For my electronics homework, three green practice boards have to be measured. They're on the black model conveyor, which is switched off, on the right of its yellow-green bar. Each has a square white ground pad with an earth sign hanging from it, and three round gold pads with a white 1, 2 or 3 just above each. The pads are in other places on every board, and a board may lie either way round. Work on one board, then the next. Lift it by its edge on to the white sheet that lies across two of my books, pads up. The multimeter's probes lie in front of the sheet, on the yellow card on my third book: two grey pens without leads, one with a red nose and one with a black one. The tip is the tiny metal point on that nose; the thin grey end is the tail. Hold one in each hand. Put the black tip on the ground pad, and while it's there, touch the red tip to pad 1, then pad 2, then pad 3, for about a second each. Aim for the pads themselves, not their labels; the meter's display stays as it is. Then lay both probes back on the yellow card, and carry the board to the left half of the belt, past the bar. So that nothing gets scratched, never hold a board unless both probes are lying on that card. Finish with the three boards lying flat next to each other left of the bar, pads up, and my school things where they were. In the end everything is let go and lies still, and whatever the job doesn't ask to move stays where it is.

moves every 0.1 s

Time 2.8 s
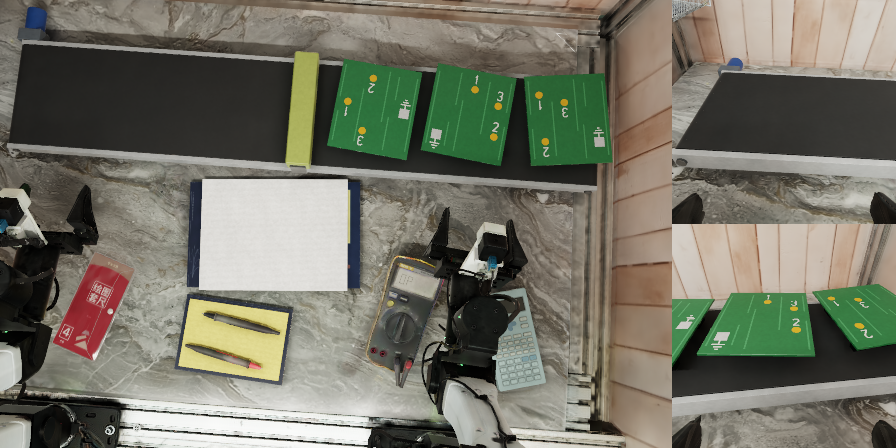C583 R549714278517524596598501482093 L386715291507527596600495494094

L505499494499504501495
L510499489498508503495
L518497479497514505489
L524494474497520507491
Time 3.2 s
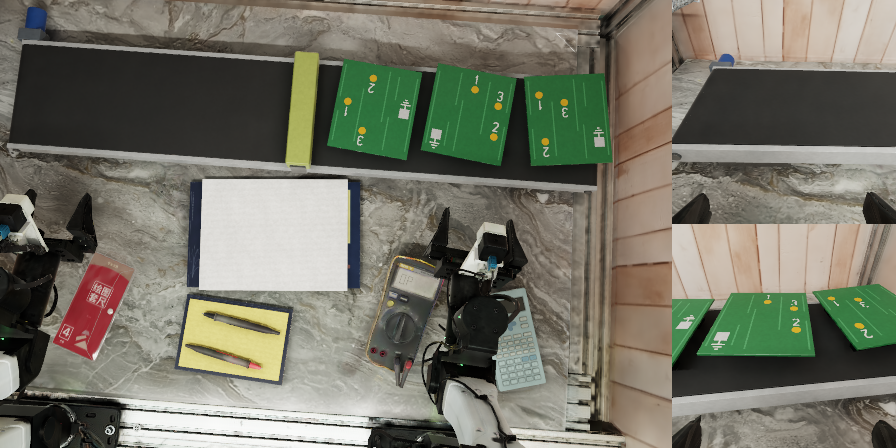C583 R549714278517524596598501482093 L389714287512529595599497488084

L529496469496524509486
L531501467494526510490
R497500502500498496494 L532507464492526510486
R495501503501496493494 L533510463490527511491
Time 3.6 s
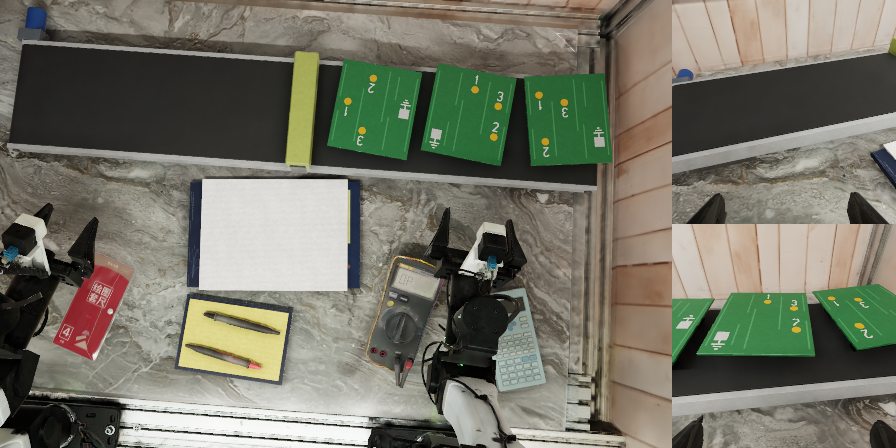C583 R549715278517524596598500483090 L397710279531531590594504467066

R491502506502493487484 L533512461490527511487
R488499508503490482487 L534512460489528511491
R485494510506488479481 L535508461490528510486
R482490512508486477488 L535503462492529510490
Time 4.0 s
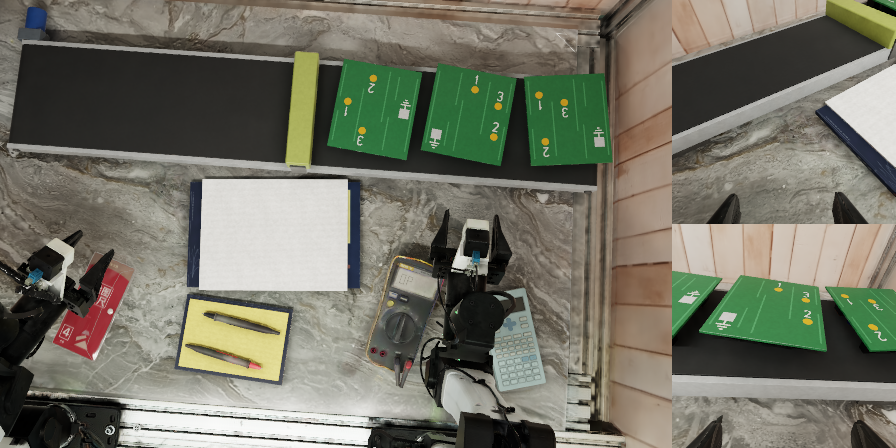C583 R547719279513525596599486491068 L406712268547542577583508445049

R481489513508485476481 L534498463493528510486
R480487513509485475487 L532496463494528510491
R480484514510485474481 L532498462494528509491
R480484516510485474488 L530499461494528509495
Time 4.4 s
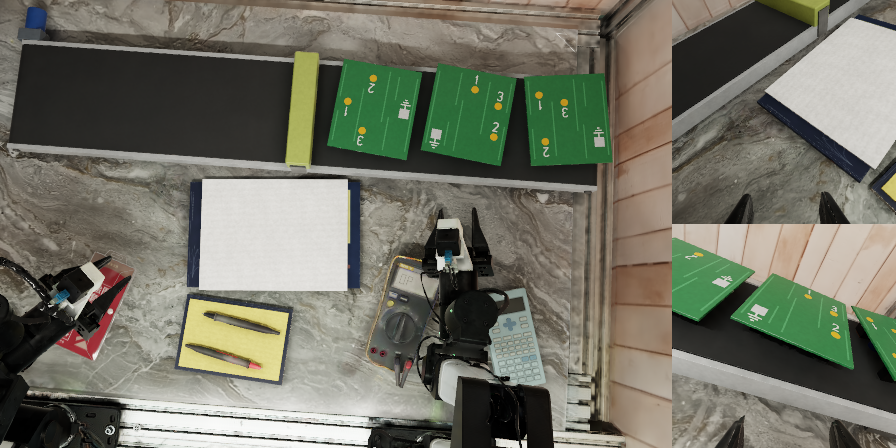C583 R543722281503522597594466505044 L415712258561552560565511425036

R481483517510485475481 L530502460494528509500
R481483518511485475487 L530502461495527508500
R481485517510485475493 L529501462496527508500
R480488516509484475500 L528502462495526508500
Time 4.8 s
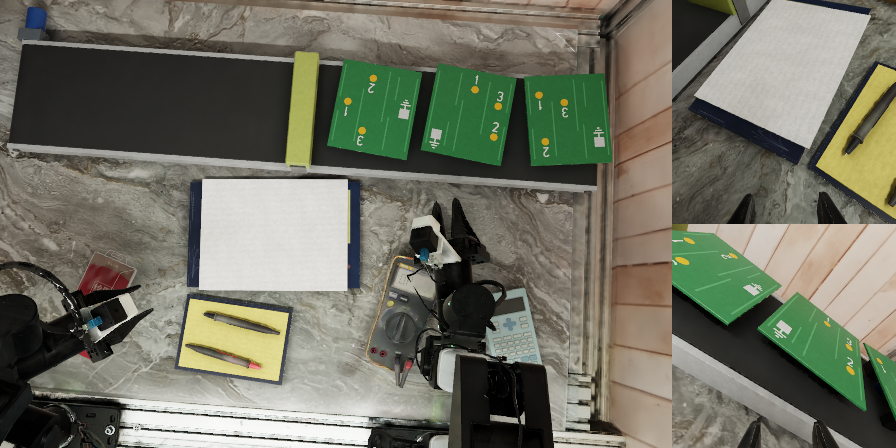C583 R539721285494519598582445516029 L425714247569561539542511410034

R479489515509484475500 L527501464496526508500
R479490515509484475500 L527502464495526507500
R479492514508485475500 L526502465496525507500
R479493514508485475500 L526501466496525507500
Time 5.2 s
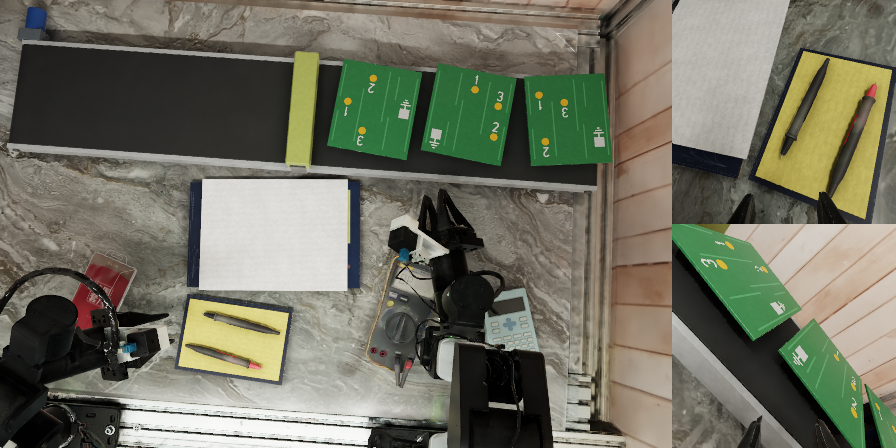C583 R535721288485517597567430523029 L433717237571568519519507402034

R479494514507485475500 L526500466496524507500
R480498513505486477500 L523499470497522506500
R484501509503489482500 L516497479499516505500
R486503508502490485500 L513497483499513504500
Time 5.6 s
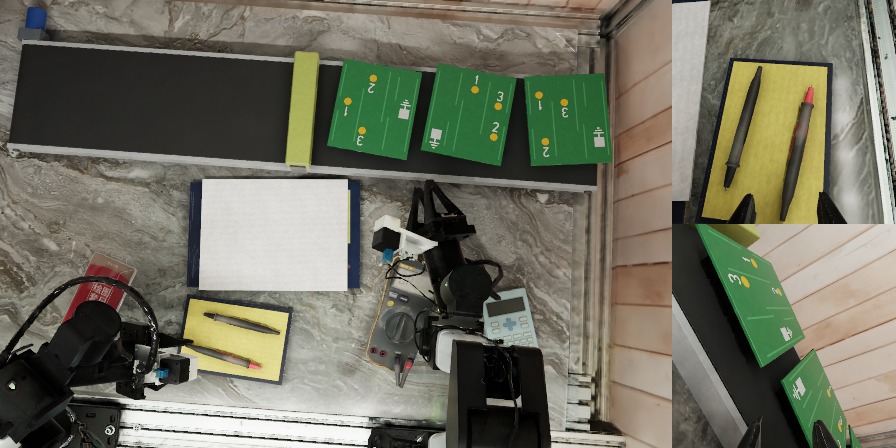C583 R531719291476516596547416526029 L441719227568574498495502400034

R487503507501491487500 L511497485499512504500
R488502508502491488500 L512498485499512503500
R488502507501492489500 L510497487499511503500
R490502506501494492500 L507496491499508502500
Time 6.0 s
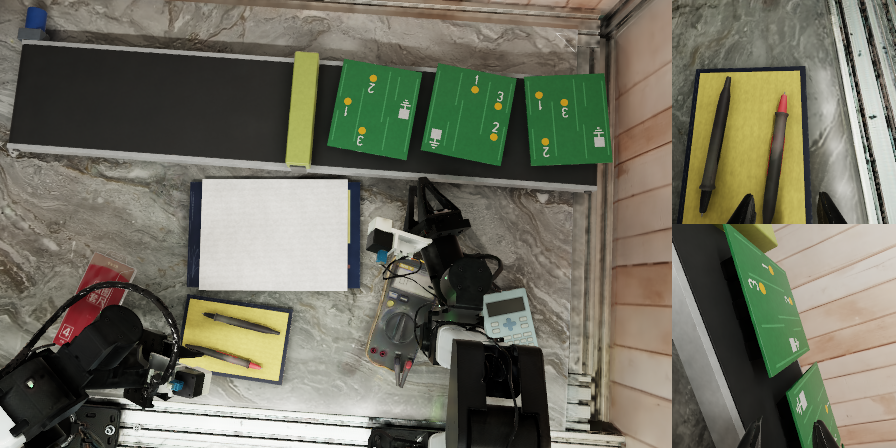C583 R529720292471518594535411528029 L444721222564576489484500401034

R491502506501495493500 L506495493500507501500
R492500506501495494500 L506495493500506501500
R492500506501495494500 L507496491499507501500
R492500506501495495500 L507496492499507502500
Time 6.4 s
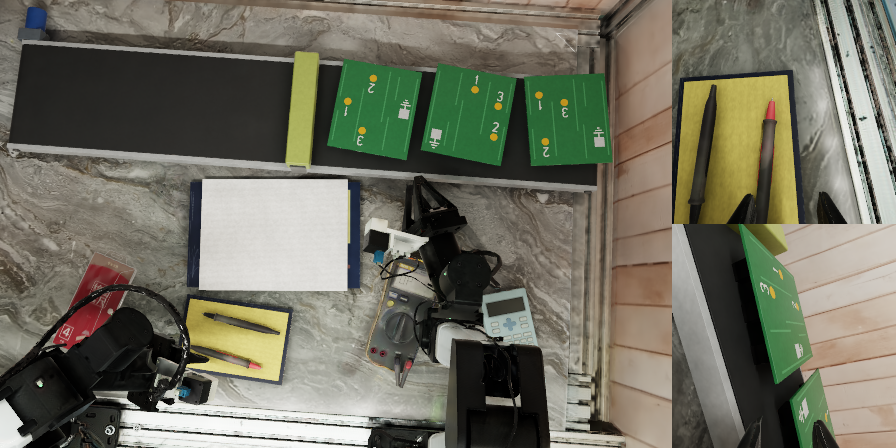C583 R527721293469520593528409529029 L446721220562577485478498403034

R492500506501495495500 L507496492499507502500
R493499506501496496500 L505495494499506501500
R493499505501497497500 L503494496500504500500
R494499504 L501494498
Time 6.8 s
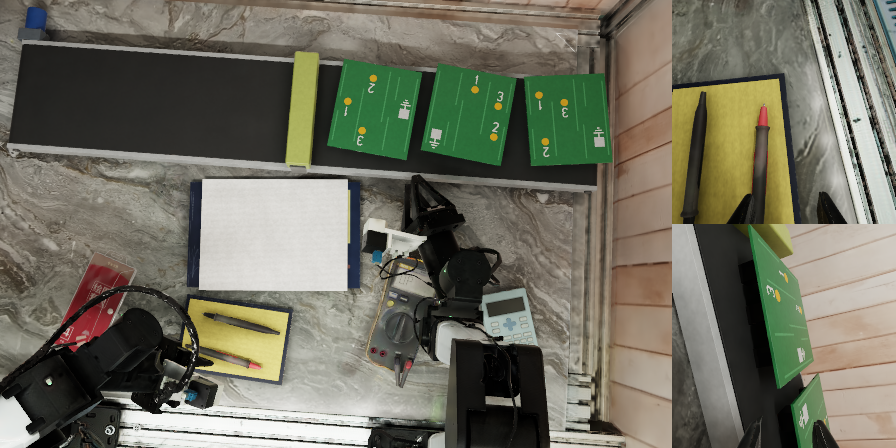C583 R526721293468521592524407529029 L447721218560578482474497403034

R495498504 L501494498
R496498504 L501494498
R496498504 L501494498
R496498504 L502494498
